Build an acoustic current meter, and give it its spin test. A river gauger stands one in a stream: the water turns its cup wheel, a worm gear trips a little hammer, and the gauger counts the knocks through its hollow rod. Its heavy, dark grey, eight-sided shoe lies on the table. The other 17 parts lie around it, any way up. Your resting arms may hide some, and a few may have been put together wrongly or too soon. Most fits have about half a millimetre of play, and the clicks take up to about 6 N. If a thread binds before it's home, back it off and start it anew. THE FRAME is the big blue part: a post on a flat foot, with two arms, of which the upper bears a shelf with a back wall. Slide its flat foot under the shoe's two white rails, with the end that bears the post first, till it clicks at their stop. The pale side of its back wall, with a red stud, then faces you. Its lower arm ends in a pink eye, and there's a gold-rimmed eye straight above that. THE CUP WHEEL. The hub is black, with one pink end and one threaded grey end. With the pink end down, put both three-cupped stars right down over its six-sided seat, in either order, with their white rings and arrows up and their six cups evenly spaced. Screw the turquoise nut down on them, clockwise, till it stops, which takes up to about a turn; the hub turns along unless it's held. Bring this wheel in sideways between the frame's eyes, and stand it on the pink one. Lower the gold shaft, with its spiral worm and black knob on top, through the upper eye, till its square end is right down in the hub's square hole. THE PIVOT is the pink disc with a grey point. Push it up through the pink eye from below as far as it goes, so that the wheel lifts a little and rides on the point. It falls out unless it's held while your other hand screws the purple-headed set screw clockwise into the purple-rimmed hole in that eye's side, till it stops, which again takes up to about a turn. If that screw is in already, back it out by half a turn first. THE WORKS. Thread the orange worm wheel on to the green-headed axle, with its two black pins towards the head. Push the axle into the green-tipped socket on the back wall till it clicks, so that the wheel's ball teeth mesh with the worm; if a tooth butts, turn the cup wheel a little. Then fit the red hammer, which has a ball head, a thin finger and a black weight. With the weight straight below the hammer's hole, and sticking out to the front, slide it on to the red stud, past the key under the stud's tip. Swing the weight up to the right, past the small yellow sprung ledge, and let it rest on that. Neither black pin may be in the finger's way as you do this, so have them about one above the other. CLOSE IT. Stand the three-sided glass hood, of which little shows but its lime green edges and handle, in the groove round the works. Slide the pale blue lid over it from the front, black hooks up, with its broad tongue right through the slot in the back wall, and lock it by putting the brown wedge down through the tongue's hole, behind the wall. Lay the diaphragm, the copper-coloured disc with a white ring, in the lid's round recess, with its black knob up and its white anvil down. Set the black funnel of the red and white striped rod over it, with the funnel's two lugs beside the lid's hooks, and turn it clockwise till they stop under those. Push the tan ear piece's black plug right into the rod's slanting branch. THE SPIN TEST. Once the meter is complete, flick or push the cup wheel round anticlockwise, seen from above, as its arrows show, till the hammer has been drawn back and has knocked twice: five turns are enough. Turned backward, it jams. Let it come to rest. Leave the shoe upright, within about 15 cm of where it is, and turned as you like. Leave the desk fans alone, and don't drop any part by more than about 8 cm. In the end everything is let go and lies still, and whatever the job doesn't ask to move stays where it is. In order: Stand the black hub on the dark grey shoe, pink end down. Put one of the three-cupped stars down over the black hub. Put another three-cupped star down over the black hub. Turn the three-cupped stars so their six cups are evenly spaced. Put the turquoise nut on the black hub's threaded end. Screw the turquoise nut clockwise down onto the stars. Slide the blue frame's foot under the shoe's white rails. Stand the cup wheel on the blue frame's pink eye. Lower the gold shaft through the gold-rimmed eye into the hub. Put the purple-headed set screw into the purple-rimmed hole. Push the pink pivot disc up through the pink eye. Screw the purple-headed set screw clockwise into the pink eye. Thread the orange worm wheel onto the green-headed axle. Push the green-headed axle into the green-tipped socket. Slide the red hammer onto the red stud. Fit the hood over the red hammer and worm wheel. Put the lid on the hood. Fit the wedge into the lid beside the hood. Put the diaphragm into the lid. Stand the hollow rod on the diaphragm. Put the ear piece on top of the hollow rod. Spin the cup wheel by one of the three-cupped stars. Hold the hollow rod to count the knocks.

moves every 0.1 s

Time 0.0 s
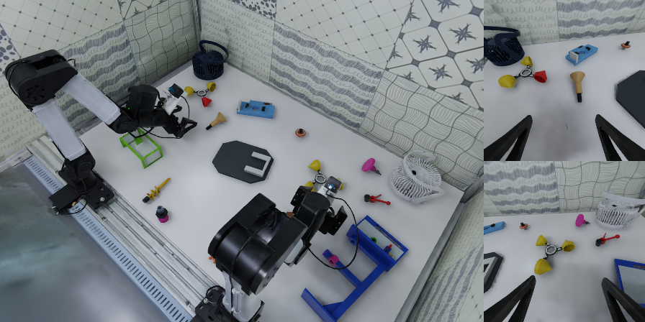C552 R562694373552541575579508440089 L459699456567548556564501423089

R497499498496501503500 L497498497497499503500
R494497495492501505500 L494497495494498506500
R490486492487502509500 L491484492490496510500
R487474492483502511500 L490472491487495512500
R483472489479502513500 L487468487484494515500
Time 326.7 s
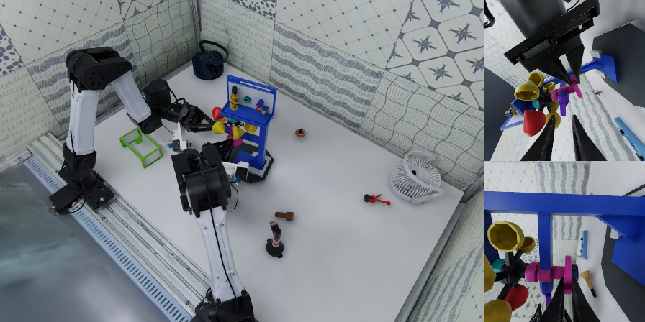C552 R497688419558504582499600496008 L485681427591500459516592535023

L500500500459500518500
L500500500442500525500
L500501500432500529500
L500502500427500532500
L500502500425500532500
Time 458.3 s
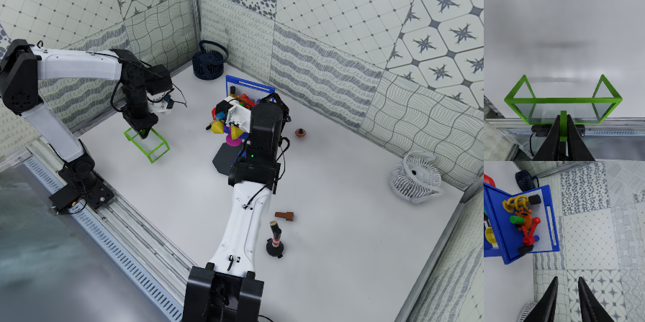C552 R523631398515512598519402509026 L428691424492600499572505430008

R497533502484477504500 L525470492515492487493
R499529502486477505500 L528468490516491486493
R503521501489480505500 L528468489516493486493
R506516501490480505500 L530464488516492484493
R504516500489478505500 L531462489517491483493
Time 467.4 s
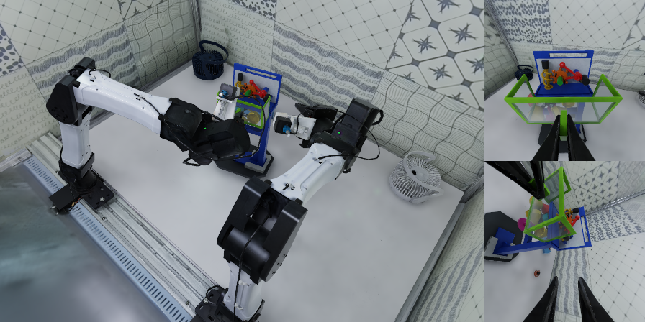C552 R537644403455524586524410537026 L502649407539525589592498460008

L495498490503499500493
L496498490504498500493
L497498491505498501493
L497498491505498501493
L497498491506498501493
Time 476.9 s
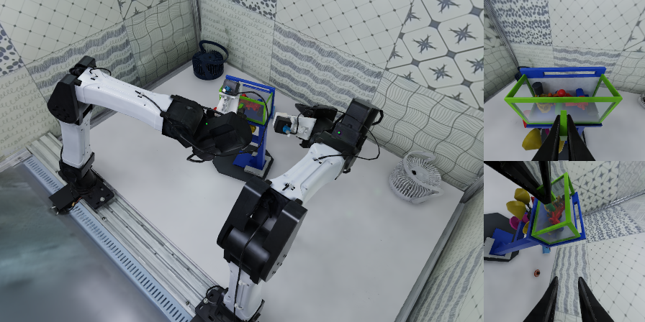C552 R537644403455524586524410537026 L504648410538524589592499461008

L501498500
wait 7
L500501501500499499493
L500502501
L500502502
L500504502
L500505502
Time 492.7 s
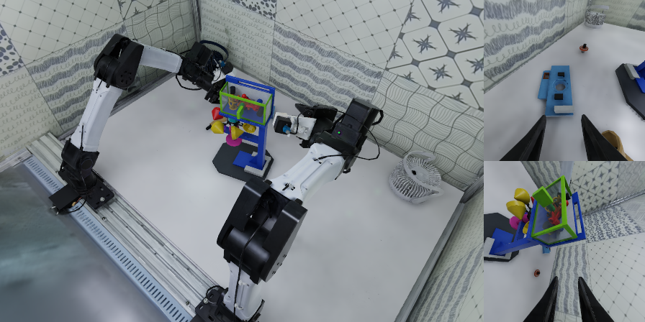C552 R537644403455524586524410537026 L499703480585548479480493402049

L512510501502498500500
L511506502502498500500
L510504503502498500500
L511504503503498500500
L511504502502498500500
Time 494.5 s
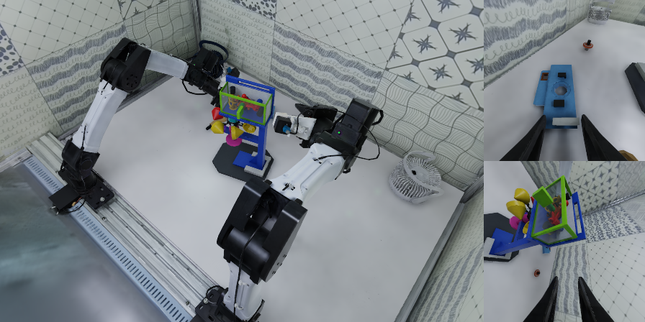C552 R537644403455524586524410537026 L504707480585549481482494402049

hold
L500500500500500500460
L500500500500500500460
L500500500500500500468
L500500500500500500468
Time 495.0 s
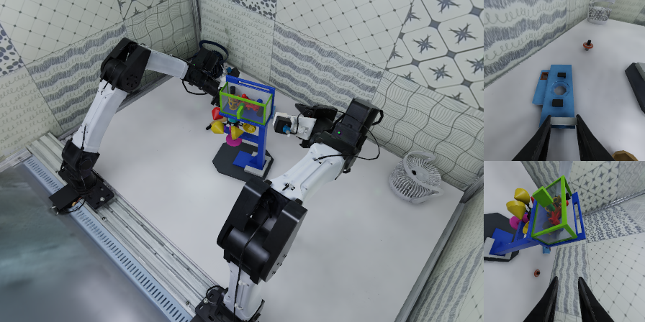C552 R537644403455524586524410537026 L504707480585549481482494402033

L500500500500500500468
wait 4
L499496498499500500490
L497492497498500501490
L497480494
L496467492497501502490
L493451483497501502490
L491435474498502502490
L491419468500503500490
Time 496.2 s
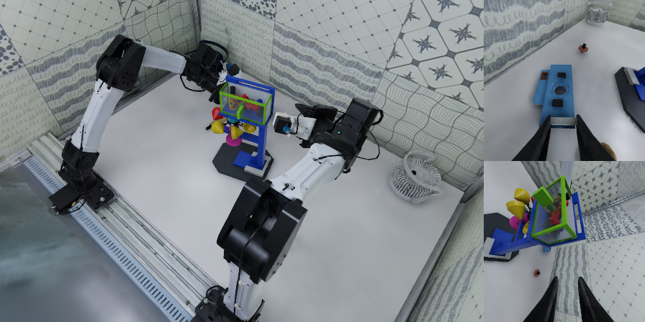C552 R537644403455524586524410537026 L502700476583552479482489402033

L494433475501503498490
L492436474500503499490
L490439472499503500490
L489429468499503500490
L490415465501503498490
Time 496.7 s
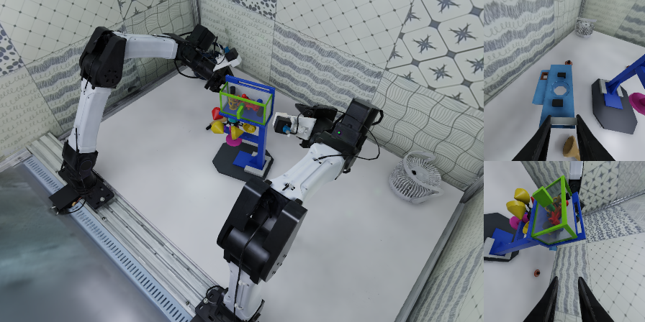C552 R537644403455524586524410537026 L501679467582552476479489403033

L492427474502502496490
L491427474502502496490
L488432472500502498490
L488427467500503500490
L486418463501503499490
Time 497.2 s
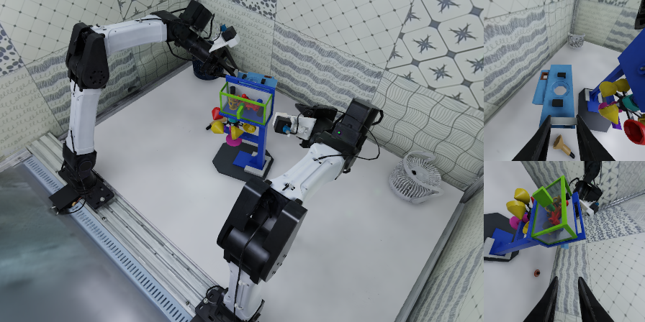C552 R537644403455524586524410537026 L501657459582551475476492403033

L487433470501502498490
L484436469500502499490
L483441469
L485436466498502501490
L484440456500503500490
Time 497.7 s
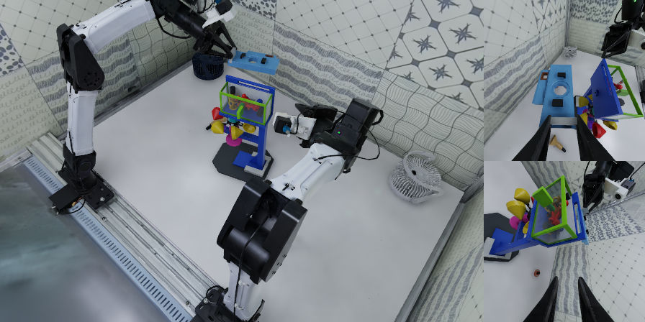C552 R537644403455524586524410537026 L499632450583550475474496404033

L483450449500504499490
L482474445500504500490
L481480446501504498490
L483481451503503496490
L486478457505502493490
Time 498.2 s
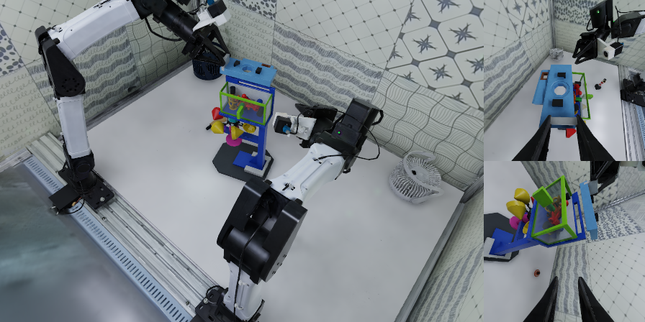C552 R537644403455524586524410537026 L495626430580552469467494406033

L488479459505502493490
L488482462504502493490
L490482471504501493490
L491487478504501493490
L492490482503500494490
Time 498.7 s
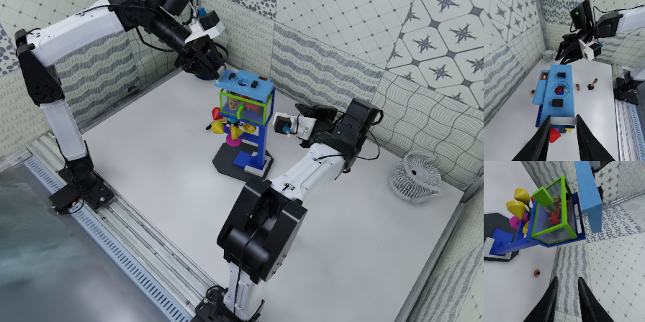C552 R537644403455524586524410537026 L492626416579551467464496407033

L493493483503501494490
L493491485503501494490
L494488488503501493490
L494485492503500493490
L494486495503500493490
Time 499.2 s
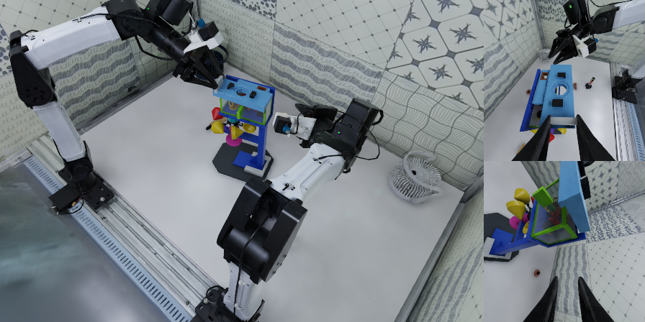C552 R537644403455524586524410537026 L492629412579552466462496407033

L494489496502500494490
L493492496502501495490
L493493496502501495490
L493490496502501495490
L494487496502501494490
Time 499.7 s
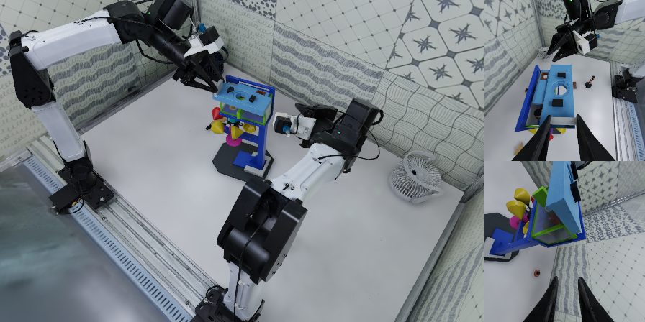C552 R537644403455524586524410537026 L491632412578552466462495407034

L494484497502501494490
L494484497502501494490
L494485496502501494490
L494485496502501494490
L494486497502501494490
L497490498501501496490
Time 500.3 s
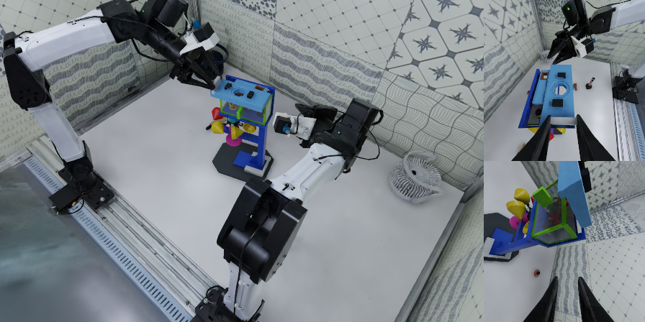C552 R537644403455524586524410537026 L490628411580550467462499407034

L499496499
hold
L501502499
L501502500
L501503500
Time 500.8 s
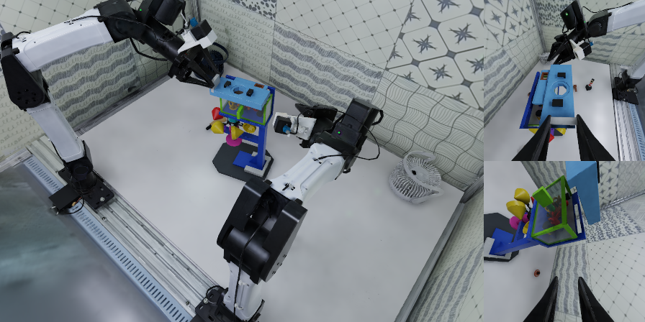C552 R537644403455524586524410537026 L490627411581548466462499408034

L501503501
L501502501
L501502501
L501502500
L501502500
L501502501
L501504502500499500490
L502505503
L501508504500498499490
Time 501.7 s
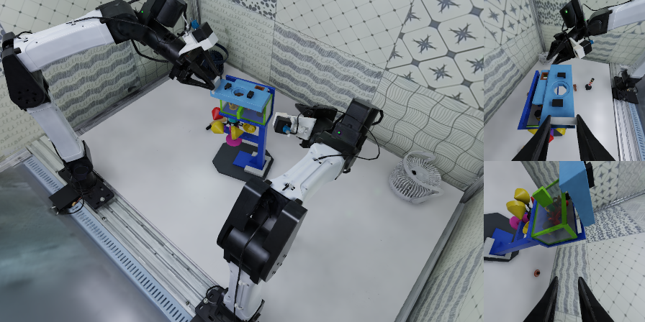C552 R537644403455524586524410537026 L490629411580549466461499408034

L501508505500497499490
L500505505500497499490
L499500505500497498490
L498498506501496498490
L498498505500497498490
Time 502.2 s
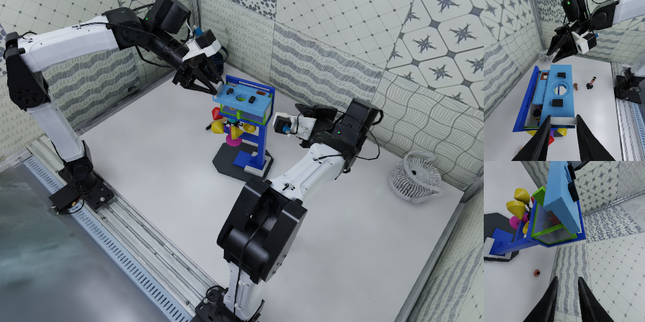C552 R537644403455524586524410537026 L491633411580549466462498408034

L497498504
L496500504
L496500502
L496501501500498501490
L496501501
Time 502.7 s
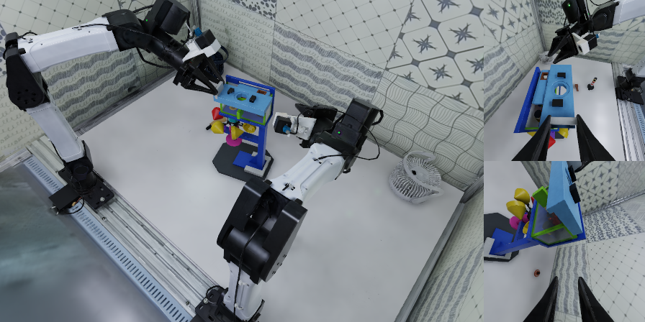C552 R537644403455524586524410537026 L492633412581547466462499408034

L496501501
L496501501499498502490
L496501501499498502490
L496501501
L496501501
L496501501
L496501501
L497501501
L498501501
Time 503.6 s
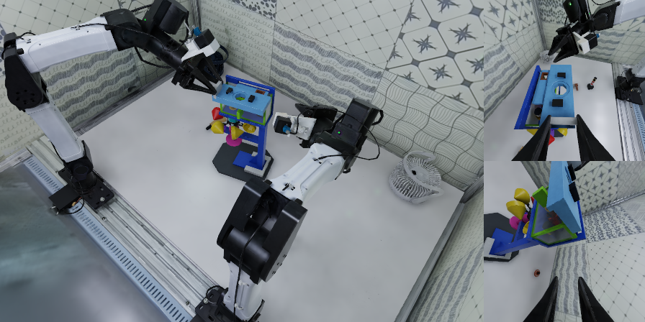C552 R537644403455524586524410537026 L491633412581548467463498407034

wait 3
L500501502500498500490
L499501504500497501490
L499501504
L500502504
L500502503
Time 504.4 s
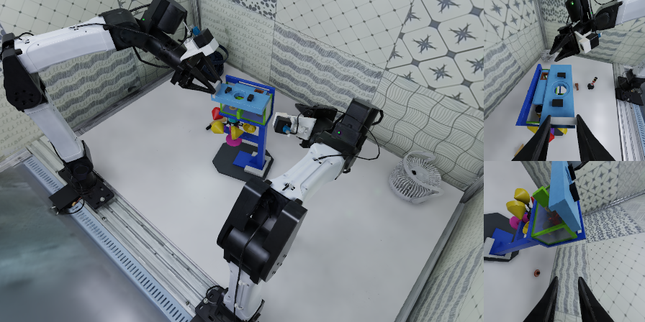C552 R537644403455524586524410537026 L490633413581549468465498406034

L500502502
L500502502
L501502502
L501502501
L501501501
L501501501
L501501501
L501501501
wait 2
L501501501
L502501501
L503501502500501500490
L504501502
L504501504
L505501506
L505501507
L505501506
L505501506
L505502506
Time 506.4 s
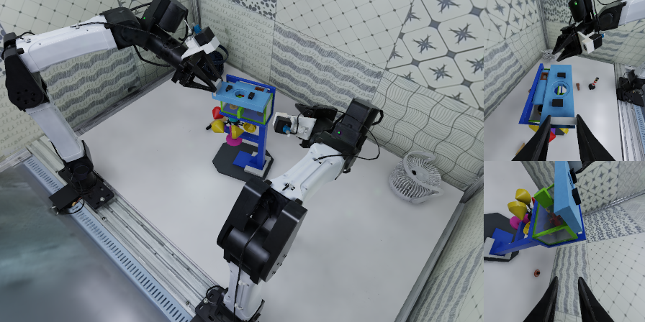C552 R537644403455524586524410537026 L490633414581549469466497406034

L505502506
L505502505
L505502505
L505502505
L505502505
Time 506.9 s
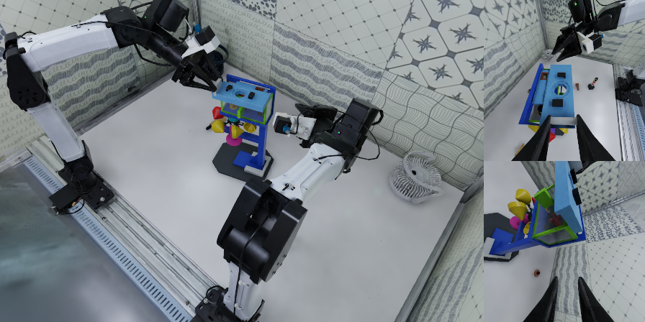C552 R537644403455524586524410537026 L491633414581549467465496407034

L504502505
L504502504
L502501503
hold
hold
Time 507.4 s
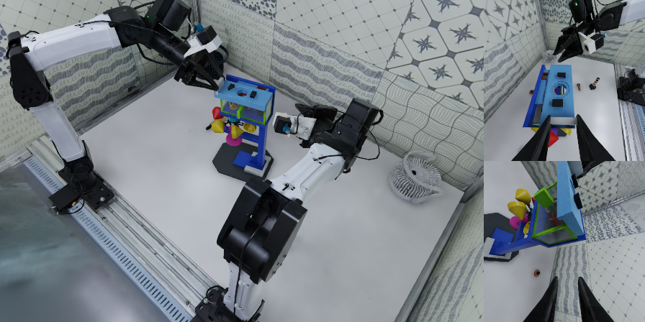C552 R537644403455524586524410537026 L492633416581548468464498407034

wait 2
L500501501
L501501503
L502501505
L502501505
L501501505
L501501504
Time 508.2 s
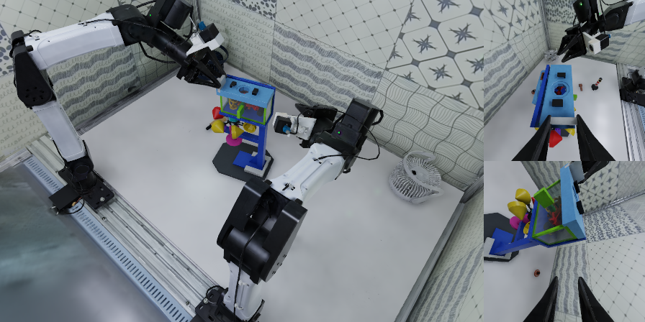C552 R537644403455524586524410537026 L493633418582548469465498406034

L501501504
L500501503
L500501503
L501501505
L501501504
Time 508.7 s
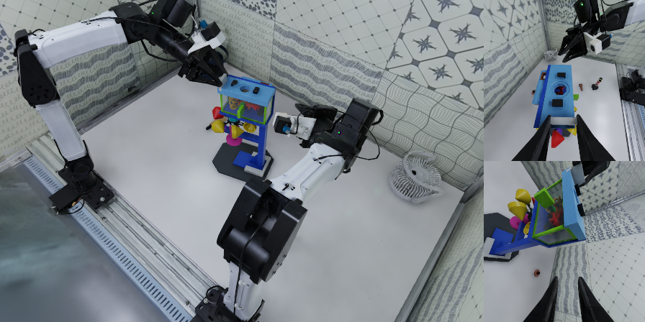C552 R537644403455524586524410537026 L494633419581548467464498407034

L500501503
L500501503
L500501503
L500501503
L500501502
L500501502
L500501502
L500501502
L500501502
L500501502
L500501502
L500501502
R502503500496502504513 L500501502
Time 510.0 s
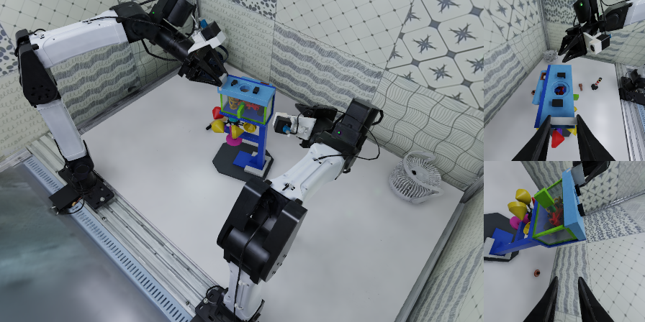C552 R537644403455524586524410537029 L494633420581548467463497407034

R503507500492504507513 L500501502
R505511500488507513507 L500501502
R508514501485510517500 L500501502
R510516501483512519500 L500501502
R511518501481513520500 L500501502
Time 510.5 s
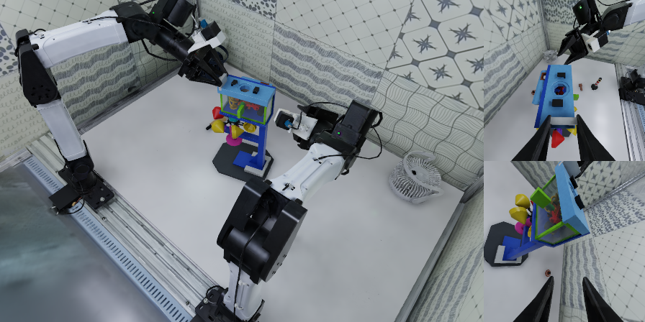C552 R537646402458529586540421546038 L494633420581548467463497407034

R511520501481513521500
R512520501481513522500 L500501502
R511522500481514522500
R512522500481514522500
R512521499481515521500
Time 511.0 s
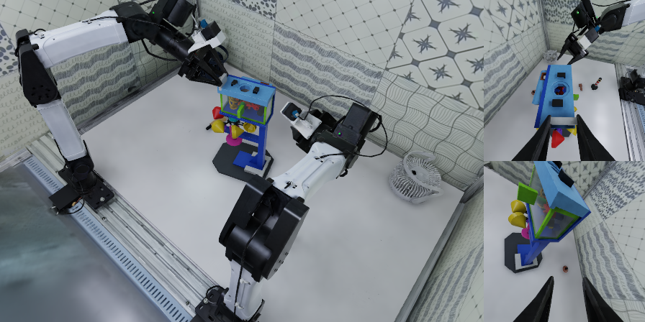C552 R539651402462537585563443553038 L494633420581548467463497407034

R512522499481515521500
R511522498481515521500
R511522498481515521500
R511521497481516521500
R511521497481516520500
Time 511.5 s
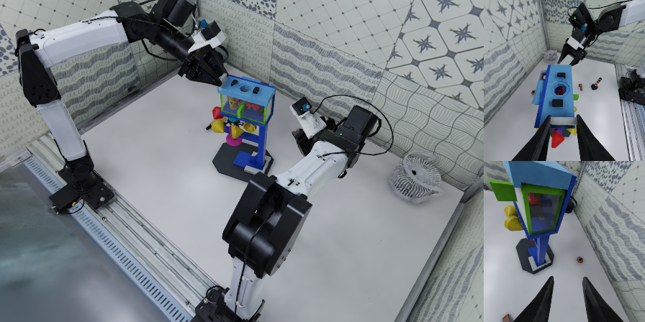C552 R541657401466546582582472550038 L494633420581548467463497407034

R510521496481516520500
R510521496481516520500
R509522495481517520500
R509522494481517520500
R509522494482517519500
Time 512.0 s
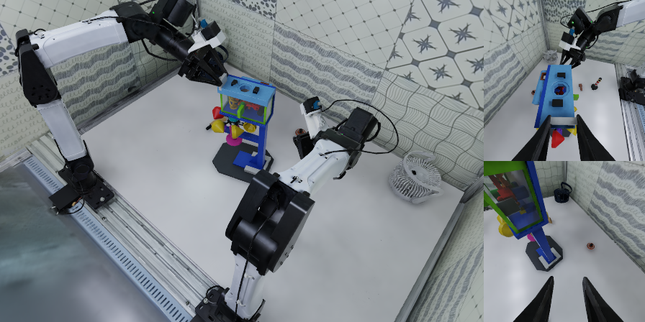C552 R542662399469555577593501537038 L494633420581548467463497407034

R509521494482518519500
R508521493482518518500
R508521493482518518500
R508520492482518518500
R508520492482518517500
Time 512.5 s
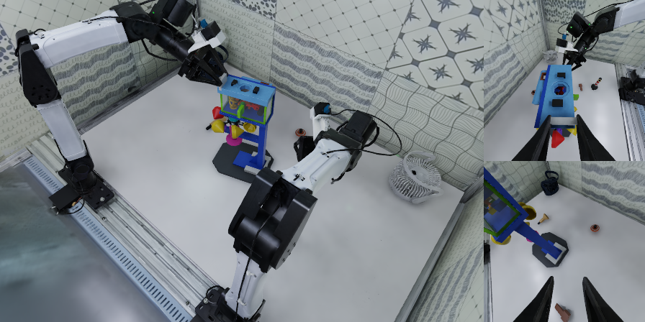C552 R543668397471564571595526516038 L494633420581548467463497407034

R507520491482519517500
R507520491482519517500
R506520490481519516500
R507520490481519516500
R506520489481520515500
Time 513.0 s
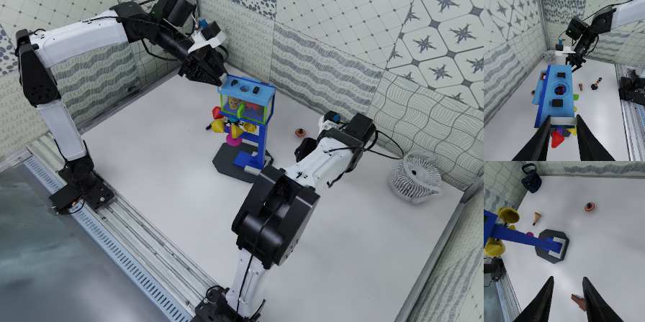C552 R545673394472572564589544489038 L494633420581548467463497407034

R505519488482520515500
R505519487481520515500
R505519487481520515500
R505520487481521514500
R505519486481521514500
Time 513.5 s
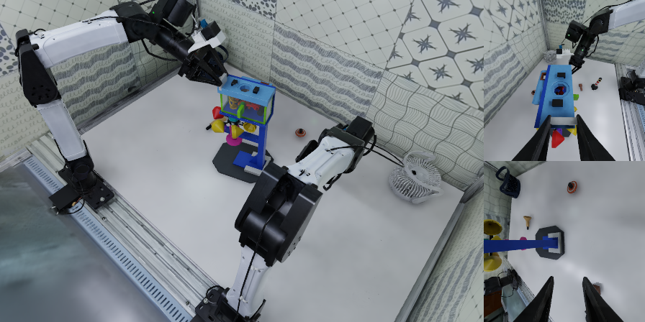C552 R545678390473579555575553460038 L494633420581548467463497407034

R504518485481521513500
R504518485481521513500
R504518484481521512500
R504517484481522511500
R504517484480522511500
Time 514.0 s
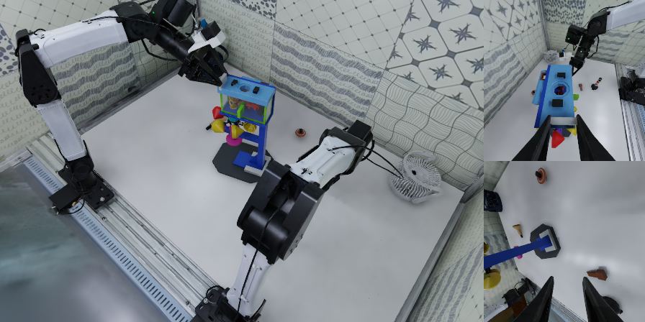C552 R545682386473585544554552433038 L494633420581548467463497407034

R504516483480522511500
R504516483480522510500
R503516481480522510500
R502515481479522509500
R502514480479522509500
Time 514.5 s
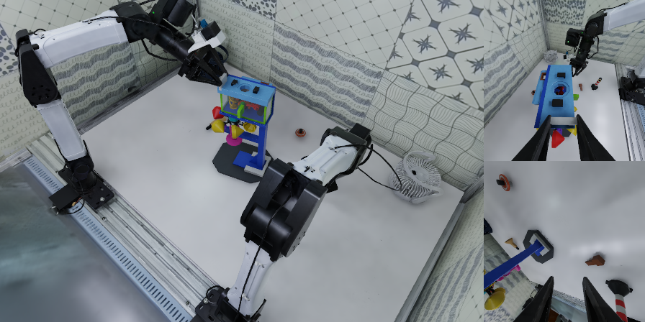C552 R546686381473590533529541413038 L494633420581548467463497407034

R502514480479522508500
R501514479479522508500
R501513478478523507500
R501512478478523507500
R501511477478523506500
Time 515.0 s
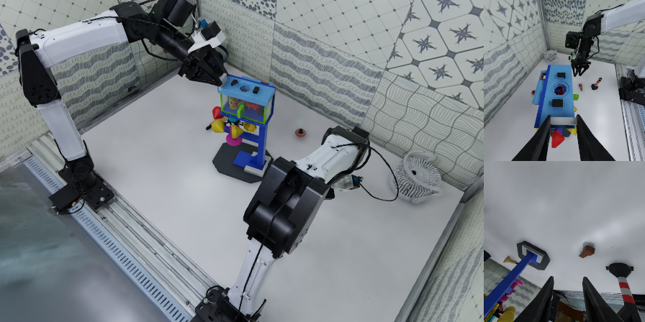C552 R546689376472594521502523403038 L494633420581548467463497407034

R501511476478523506500
R501511477478523505500
R502511478478523504500
R499517483482518503500
R497522487486513502500
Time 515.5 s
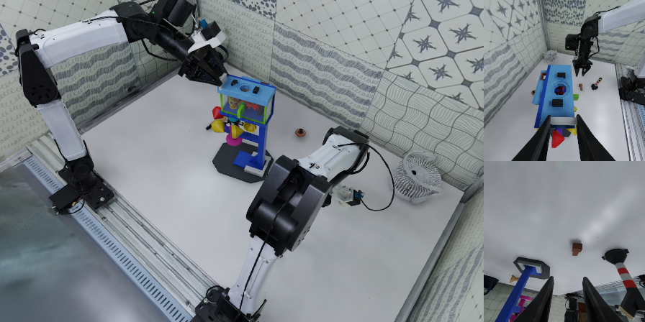C552 R547691371472595512477505403038 L494633420581548467463497407034

R494525490489508501500
R494527491490505501500
R494525492492503501500
R494521493493501501500
R493520492494500502500
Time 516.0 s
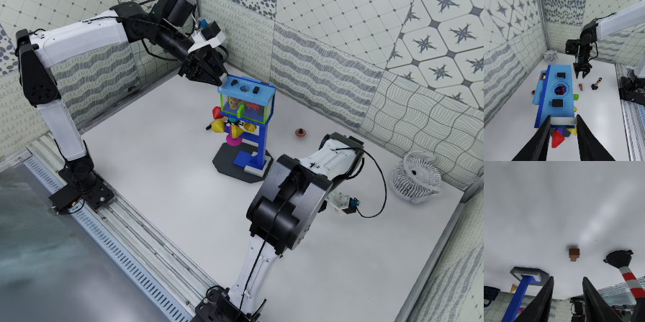C552 R546697370472595509471501404038 L494633420581548467463497407034

R493518492494500502500
R492519491494499502500
R492518492494499503500
R493516492494499502500
R494513493494499502500
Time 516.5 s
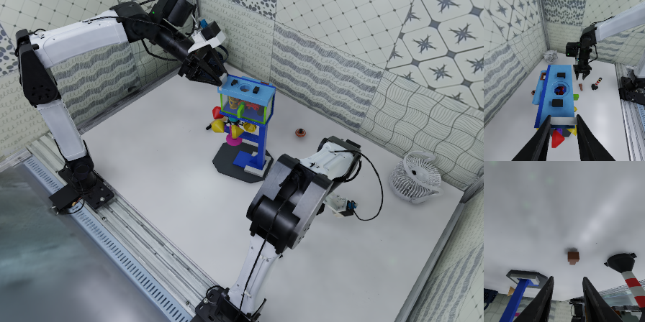C552 R545700370471595509471500404038 L494633420581548467463497407034

R494511492494499502500
R495510492494499502500
R495510492494500502500
R495510492494500502500
R495509492495500502500
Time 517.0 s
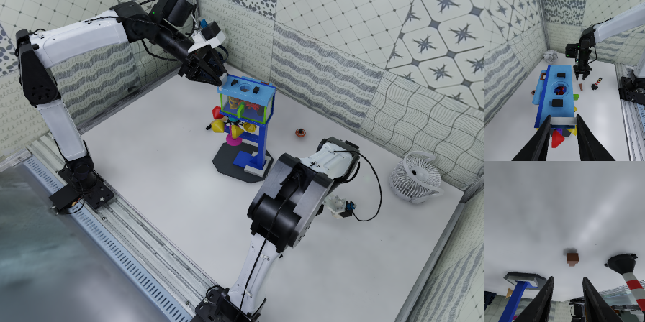C552 R544701369470595507471498404038 L494633420581548467463497407034

R496506493496499501500
R498502495
R499500497
R499500498
hold
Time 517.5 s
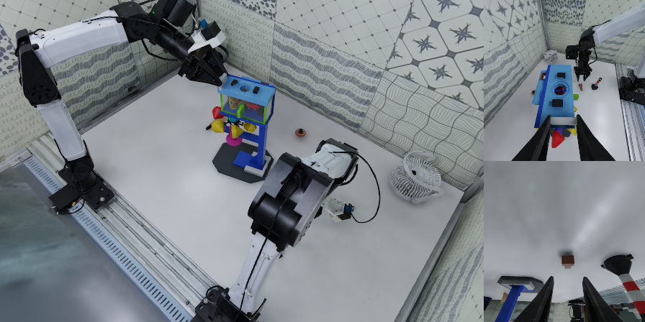C552 R543702368470595504471495404038 L494633420581548467463497407034

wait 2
R500504502502500500500
R500509505504500499500
R498514506505500499500
R498515508505500499500
R499514509506500499500
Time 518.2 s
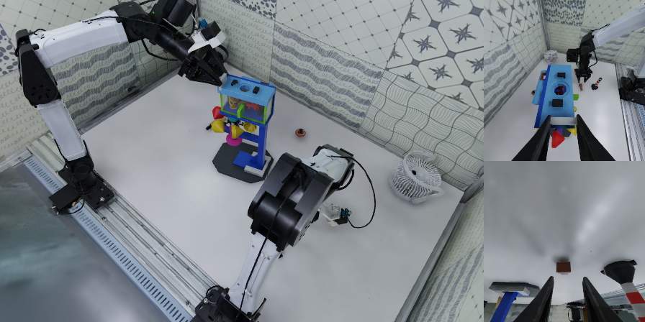C552 R542707367469595503472494404038 L494633420581548467463497407034

R501510510506500499500
R501509509505500499500
R500507509504501500500
R499508507504501500500
R498507506503501500500
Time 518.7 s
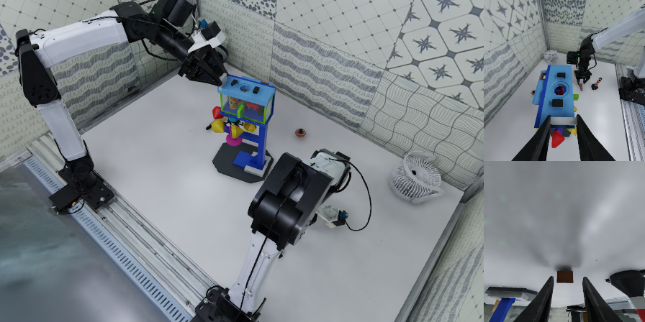C552 R541710367470595504472496404038 L494633420581548467463497407034

R499506505
R500505505502501500500
R501503505
R500502505
R501501505
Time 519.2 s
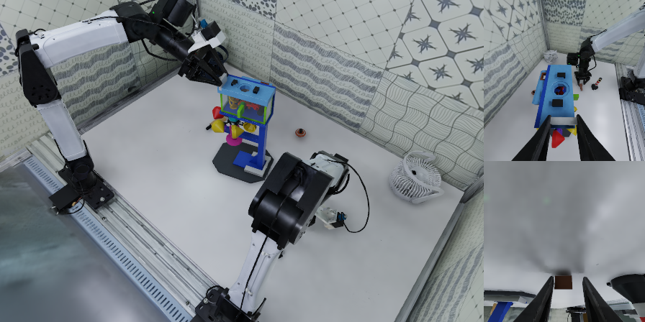C552 R541712367470595504473496404038 L494633420581548467463497407034

R501501505
R501501505
R501501505
R500500504
R500500503
R499500502
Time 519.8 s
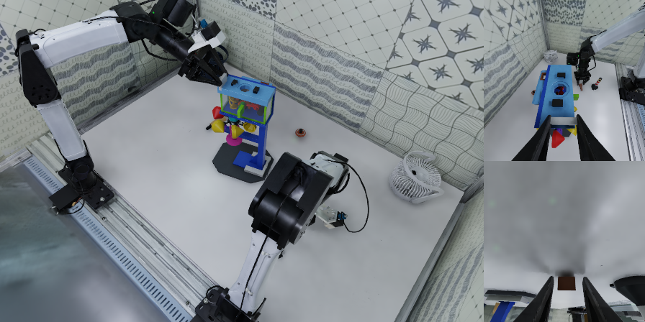C552 R541712368471595506472497404038 L494633420581548467463497407034

hold
hold
hold
R500499500500499500462
R500500500500499500462
